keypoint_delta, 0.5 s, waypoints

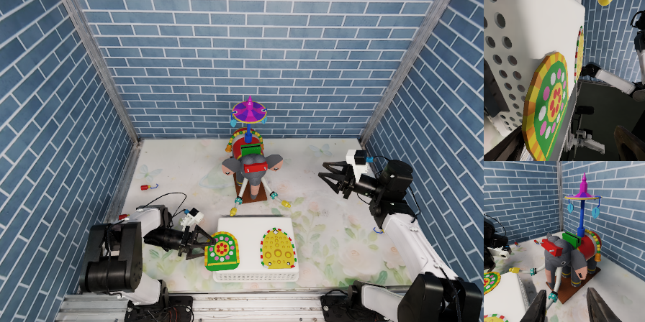R 266 581 449, -87 6 50, 50 1 87, 39. L -95 765 278, 95 28 -11, 28 -96 -1, 90. Camera 882, 1 77 64, 100 -1 0

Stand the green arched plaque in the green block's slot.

R500500500498500496502500504 L500501503500500501500500504
